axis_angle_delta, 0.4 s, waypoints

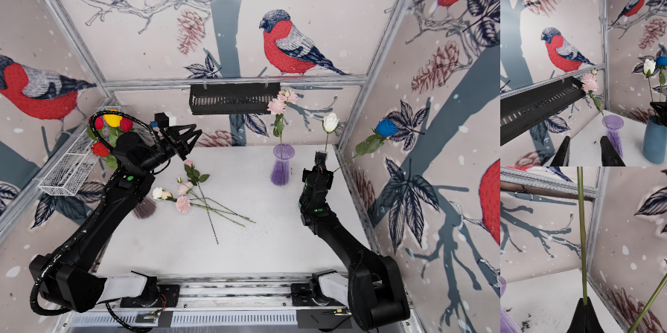R 382 -337 280, 88 -47 -2, -47 -88 13, 2. L 379 104 456, 65 -75 12, -75 -66 -10, 30. Camera -120 -74 871, 64 1 -77, -1 -100 -2

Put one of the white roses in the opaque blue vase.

right position: 0.0 0.0 -0.1; rotation: -0.20 0.98 0.00 0.1; gripper: 3.0
left position: -0.7 0.4 -1.5; rotation: 0.42 0.83 0.37 4.5; gripper: 3.0
